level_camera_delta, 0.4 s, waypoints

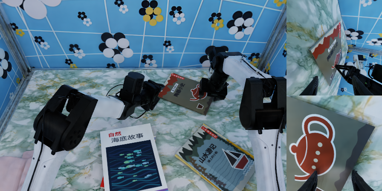R 280 697 641, -4 98 20, 98 7 -16, 57. L 68 649 623, 66 41 63, 29 -91 29, 59. Camera 716, 0 73 68, 100 0 0

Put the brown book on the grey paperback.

R497445497501496501503 L510498487500495499501
